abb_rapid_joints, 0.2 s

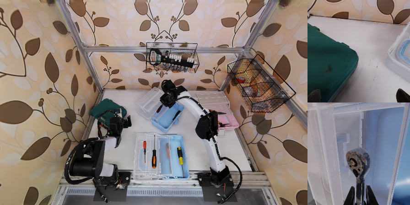R joints 31 134 131 -60 -4 71, 473 -8 135, 35 28 -89, -56 -71 -44, 10. L joints -3 81 21 36 -2 -7, 374 292 95, 91 -1 -41, 3 -100 9, 93. Camera -130 60 882, 64 1 -77, 1 -100 0
T_ROB_R: MoveAbsJ [31.2,134.3,130.8,-60.2,-3.6,71.3], vmax, fine, tool0;
T_ROB_R: g_MoveTo 10.4;
T_ROB_L: MoveAbsJ [-3.1,81.3,20.8,36.0,-2.2,-6.9], vmax, fine, tool0;
T_ROB_L: g_MoveTo 93.0;

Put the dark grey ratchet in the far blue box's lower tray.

T_ROB_R: MoveAbsJ [31.2,137.8,130.5,-59.7,-2.9,71.0], vmax, fine, tool0;
T_ROB_R: g_MoveTo 23.2;
